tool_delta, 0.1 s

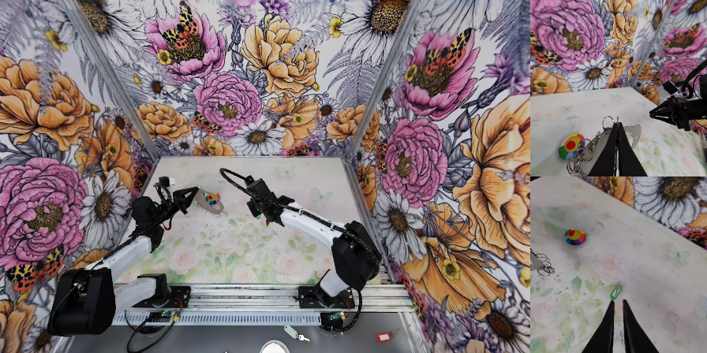R -39 713 476, -29 71 65, 85 -13 52, 12. L -276 637 474, 67 0 74, 69 -35 -63, 2. Camera 875, 0 76 65, 100 0 0

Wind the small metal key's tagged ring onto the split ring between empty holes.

R491507516488482500501 L504476487499497498498
